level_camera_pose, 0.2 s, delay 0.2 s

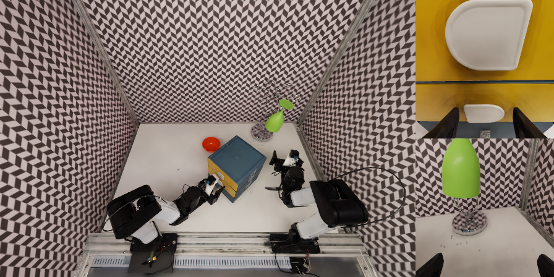R 381 735 485, 19 6 98, 98 3 -19, 93. L 39 773 344, 72 23 65, 67 0 -74, 55. Camera 889, -1 78 63, 100 2 0
R595684371519506598598503481093 L510693336572523565567500426055

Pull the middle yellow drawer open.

L510693336572523565567500426043
